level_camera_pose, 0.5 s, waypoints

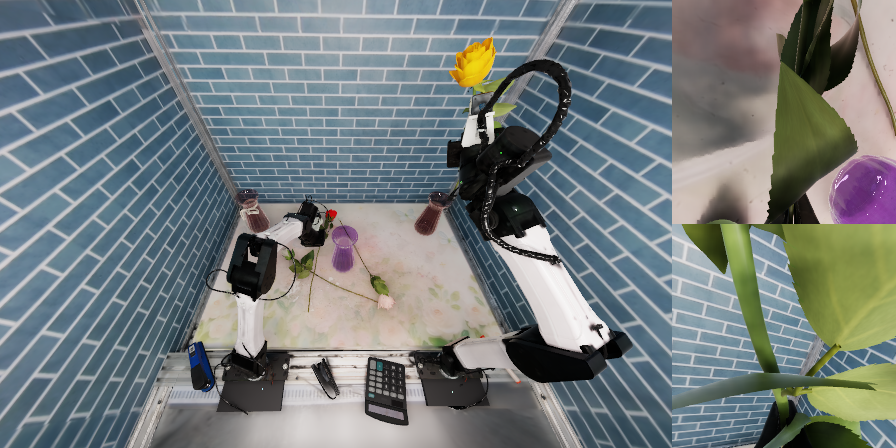R 323 210 464, 31 -17 94, 87 -36 -35, 3. L -62 749 506, 35 91 23, 93 -31 -18, 4. Camera 803, 1 77 64, 100 -1 0
R581553366531483594587464465003 L485687377535591523593469482004

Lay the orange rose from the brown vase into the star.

R581553366531483594587464465001 L485687376535591523593469482001
